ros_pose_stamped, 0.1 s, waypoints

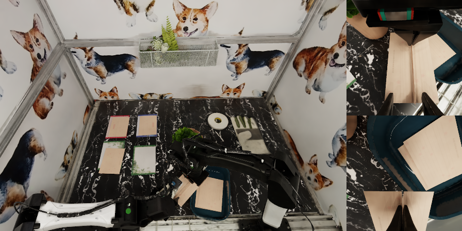R 174 -18 115, -1 0 -100, -72 -70 0, 2. L 105 68 132, 52 -51 -68, -72 -69 -3, 41. Camera -121 66 894, 64 -1 -77, -2 -100 -1
right_pose: {position: {x: 0.1736, y: -0.0179, z: 0.1152}, orientation: {x: 0.921, y: -0.389, z: -0.002, w: 0.001}}
right_gripper: {position: 0.0022}
left_pose: {position: {x: 0.1055, y: 0.0677, z: 0.1317}, orientation: {x: 0.842, y: -0.364, z: 0.372, w: 0.141}}
left_gripper: {position: 0.0411}

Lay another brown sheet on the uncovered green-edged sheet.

right_pose: {position: {x: 0.1733, y: -0.0186, z: 0.1150}, orientation: {x: 0.923, y: -0.384, z: -0.006, w: 0.003}}
right_gripper: {position: 0.0000}
left_pose: {position: {x: 0.1099, y: 0.0476, z: 0.1267}, orientation: {x: 0.840, y: -0.346, z: 0.388, w: 0.156}}
left_gripper: {position: 0.0413}
